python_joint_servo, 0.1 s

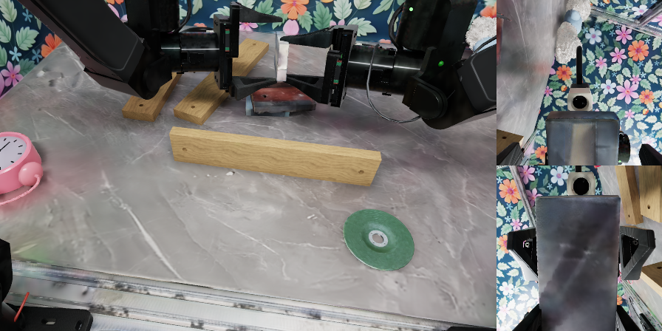R joints 24 101 42 51 -46 99, 350 -20 168, 33 94 -10, -28 0 -96, 51. L joints -21 115 55 54 55 -100, 400 5 153, 24 -97 -8, 27 -1 96, 92. Camera -104 28 419, 69 1 -73, 4 -100 2
right.servo_j([0.414, 1.762, 0.731, 0.896, -0.801, 1.732])
right.gripper.move(0.051)
left.servo_j([-0.361, 2.005, 0.968, 0.941, 0.957, -1.747])
left.gripper.move(0.092)

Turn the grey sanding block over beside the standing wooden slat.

right.servo_j([0.418, 1.756, 0.733, 0.909, -0.797, 1.725])
right.gripper.move(0.009)
left.servo_j([-0.369, 2.018, 0.982, 0.958, 0.934, -1.757])
